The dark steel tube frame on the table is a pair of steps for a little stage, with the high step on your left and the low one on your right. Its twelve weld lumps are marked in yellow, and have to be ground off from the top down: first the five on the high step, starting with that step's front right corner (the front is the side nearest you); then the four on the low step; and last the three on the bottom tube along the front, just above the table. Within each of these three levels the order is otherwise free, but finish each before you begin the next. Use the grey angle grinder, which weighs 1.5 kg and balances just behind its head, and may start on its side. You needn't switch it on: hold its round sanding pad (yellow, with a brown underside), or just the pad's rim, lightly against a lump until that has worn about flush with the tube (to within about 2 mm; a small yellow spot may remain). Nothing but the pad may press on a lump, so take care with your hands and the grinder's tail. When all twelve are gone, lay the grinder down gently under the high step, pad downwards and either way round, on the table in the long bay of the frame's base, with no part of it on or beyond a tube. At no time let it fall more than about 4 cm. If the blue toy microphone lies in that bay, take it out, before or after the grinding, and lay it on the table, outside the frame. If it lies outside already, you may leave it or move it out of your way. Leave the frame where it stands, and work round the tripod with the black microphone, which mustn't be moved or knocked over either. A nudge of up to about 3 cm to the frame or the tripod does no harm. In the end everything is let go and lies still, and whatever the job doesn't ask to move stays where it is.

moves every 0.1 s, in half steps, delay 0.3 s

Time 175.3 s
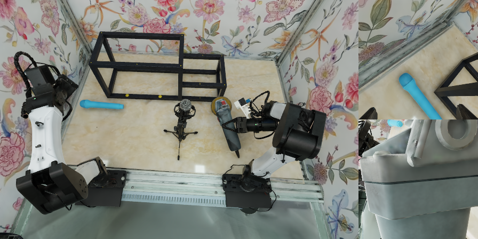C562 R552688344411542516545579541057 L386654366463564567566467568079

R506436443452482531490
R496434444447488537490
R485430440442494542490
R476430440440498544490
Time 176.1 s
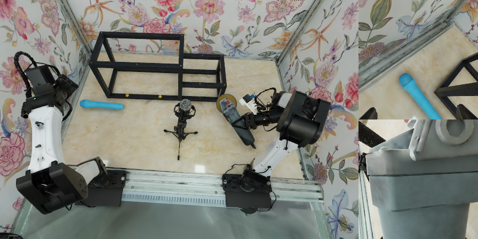C562 R564693349416553508547566559057 L386654366463564567566467568079

R455412428429510551490
R453412428429510551490
R453410428429510551490
R453410428429510549490
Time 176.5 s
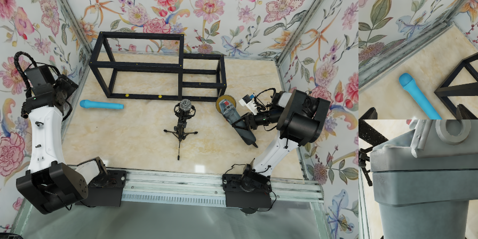C562 R564694349416554507546564561057 L386654366463564567566467568079

R452408431431510548490
R453406435432510546490
R453406437434510545490
R455410438436510543490
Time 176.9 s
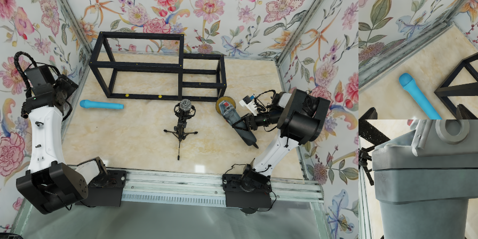C562 R564695348415553505545567560057 L386654366463564567566467568079

R458414440437508539490
R461420443440508536490
R463424445444506533490
R466428450446506533490
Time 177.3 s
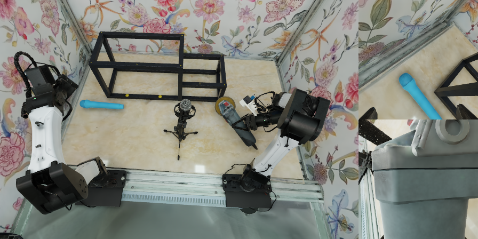C562 R563693347413549505543571557057 L386654366463564567566467568079

R469432452449506530490
R470436456453506529490
R473440461457506526490
R475444463461504525490
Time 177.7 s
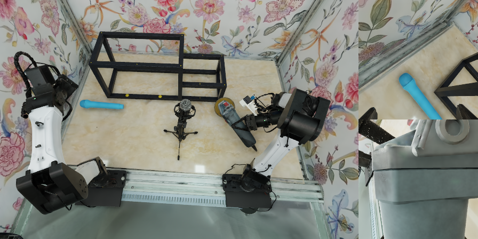C562 R562691346411546502540575552057 L386654366463564567566467568079

R478448466464504522490
R480452467467502520490
R481456469469502519490
R481456469469502519490
